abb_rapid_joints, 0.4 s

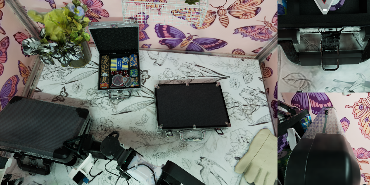R joints 62 131 68 59 -27 -77, 209 243 123, 2 100 -6, 27 5 96, 46. L joints 87 56 35 -71 27 96, 85 416 92, 47 -6 -88, -13 -99 0, 45. Camera 141 -17 775, 42 5 -91, 10 -100 -1
T_ROB_R: MoveAbsJ [61.9,130.8,68.3,58.5,-27.4,-77.0], vmax, fine, tool0;
T_ROB_R: g_MoveTo 45.7;
T_ROB_L: MoveAbsJ [87.0,56.4,35.5,-71.2,26.8,95.6], vmax, fine, tool0;
T_ROB_L: g_MoveTo 45.2;

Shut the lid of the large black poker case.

T_ROB_R: MoveAbsJ [63.8,129.4,68.2,55.7,-25.1,-77.3], vmax, fine, tool0;
T_ROB_R: g_MoveTo 34.5;
T_ROB_L: g_MoveTo 44.1;
